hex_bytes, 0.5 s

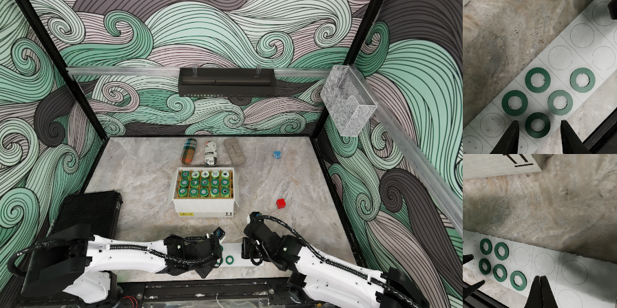R 67 816 260, -43 84 33, 90 40 15, 0. L -60 830 223, 30 91 29, 74 -3 -68, 39. Camera 865, 2 76 65, 100 -2 0

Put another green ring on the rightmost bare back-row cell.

68C99B84867A699802FFF80080080080080080091D
